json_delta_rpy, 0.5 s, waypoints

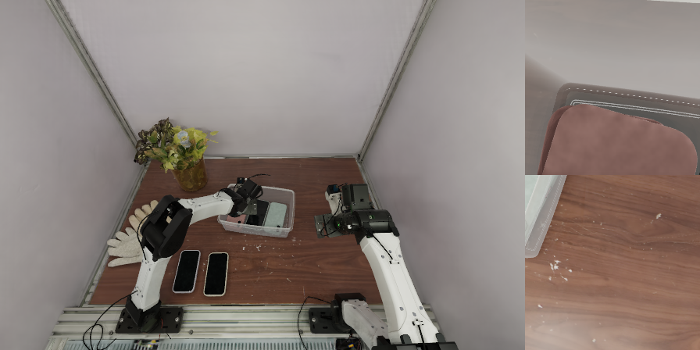R 239 -284 205, 48 9 -88, 18 -98 0, 93. L 423 40 34, 54 9 -84, 2 -100 -9, 89. Camera -132 -70 871, 66 1 -75, 0 -100 -2

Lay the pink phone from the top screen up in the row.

{"right": {"position": {"x": 0.0, "y": 0.2, "z": 0.0}, "rotation": {"roll": 0.1, "pitch": 0.0, "yaw": 0.1}}, "left": {"position": {"x": -1.5, "y": -9.3, "z": -2.5}, "rotation": {"roll": -4.9, "pitch": -0.1, "yaw": -8.6}, "grip": 0.96}}
